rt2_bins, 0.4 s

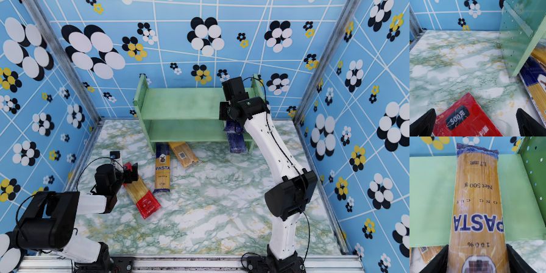R 482 -165 318, 72 -4 -69, -5 -100 1, 64. L 381 301 84, 90 0 -43, 1 -100 2, 93. Camera -115 -54 886, 64 0 -77, 0 -100 0

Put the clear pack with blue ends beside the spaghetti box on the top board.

0 173 121 110 127 127 125 191 128 128 128 128 128 128 0
